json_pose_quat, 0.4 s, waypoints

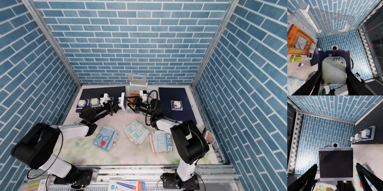R 383 16 240, 35 93 7, 21 -1 -98, 93. L 375 69 237, 56 -82 13, -22 0 97, 51. Camera -30 -91 800, 64 1 -77, 3 -100 1
{"right": {"position": [0.383, 0.016, 0.240], "rotation": [0.703, -0.680, 0.054, -0.201], "gripper": 0.093}, "left": {"position": [0.375, 0.069, 0.237], "rotation": [0.693, 0.647, 0.136, 0.287], "gripper": 0.051}}

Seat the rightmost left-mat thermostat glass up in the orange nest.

{"right": {"position": [0.375, 0.033, 0.239], "rotation": [0.703, -0.680, 0.057, -0.201], "gripper": 0.094}, "left": {"gripper": 0.010}}
